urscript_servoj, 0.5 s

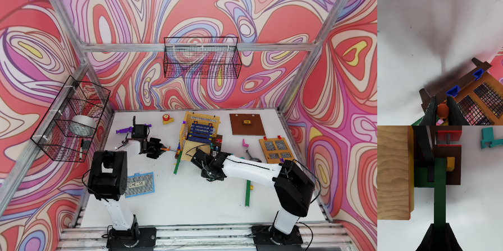R joints 54 103 70 -48 20 64, 260 -53 78, 38 -8 -92, -23 -97 -1, 14. L joints -4 105 61 -19 32 -79, 404 192 64, 36 -55 -76, 82 -20 53, 12. Camera -119 63 905, 63 -1 -77, -2 -100 -1
servoj([0.9416, 1.7939, 1.2196, -0.8327, 0.3573, 1.1255]) # right
rq_move(217) # right
servoj([-0.0703, 1.8399, 1.0668, -0.3301, 0.5531, -1.3711]) # left
rq_move(222) # left

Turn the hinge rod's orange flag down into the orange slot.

rq_move(255) # right
servoj([-0.0826, 1.8531, 1.0710, -0.3198, 0.5625, -1.3833]) # left
rq_move(230) # left
